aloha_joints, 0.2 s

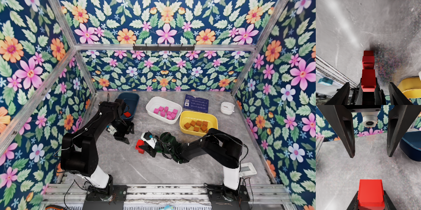R joints 60 110 45 48 -12 -4, 225 138 98, 30 91 -30, 95 -31 -1, 31. L joints -9 89 71 -73 20 -82, 248 205 133, -10 -32 -94, 95 -31 0, 63. Camera -152 50 875, 65 0 -76, 0 -100 0
[-0.155, 1.558, 1.237, -1.280, 0.354, -1.429, 0.66, 1.047, 1.928, 0.791, 0.841, -0.204, -0.065, 0.33]

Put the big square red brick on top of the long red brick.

[-0.155, 1.558, 1.237, -1.280, 0.354, -1.429, 0.66, 1.048, 1.969, 0.760, 0.931, -0.201, -0.071, 0.00]
